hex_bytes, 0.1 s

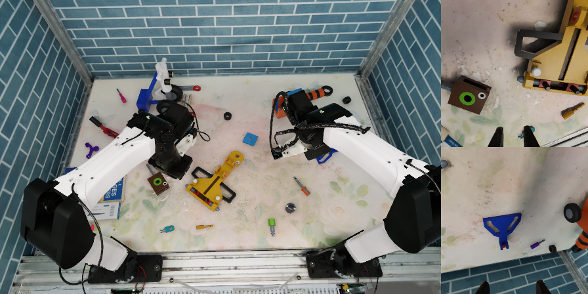R 268 693 424, 34 86 37, -32 -26 91, 40. L -134 706 337, 6 100 6, 88 -2 -47, 19. Camera 833, -1 86 51, 100 1 0

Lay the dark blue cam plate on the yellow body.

7BA80286A8467F77F38F58047BD7B98158897C6CC0
